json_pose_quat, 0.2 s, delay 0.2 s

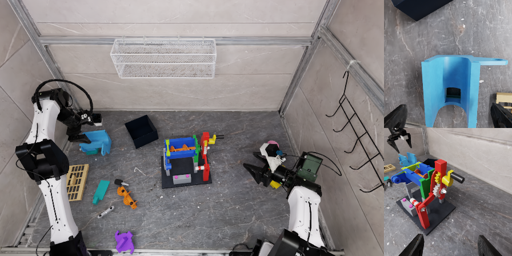R 288 -287 218, 65 72 -25, 74 -67 1, 60. L 481 391 133, 16 -29 -94, -98 -12 -13, 94. Camera -115 -77 873, 65 1 -76, 1 -100 0
{"right": {"position": [0.288, -0.287, 0.218], "rotation": [0.247, -0.720, -0.322, -0.562], "gripper": 0.060}, "left": {"position": [0.481, 0.391, 0.133], "rotation": [0.056, 0.731, -0.661, 0.159], "gripper": 0.094}}

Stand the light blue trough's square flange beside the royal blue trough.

{"right": {"position": [0.287, -0.286, 0.217], "rotation": [0.250, -0.722, -0.318, -0.561]}, "left": {"position": [0.483, 0.384, 0.118], "rotation": [0.058, 0.732, -0.660, 0.161]}}
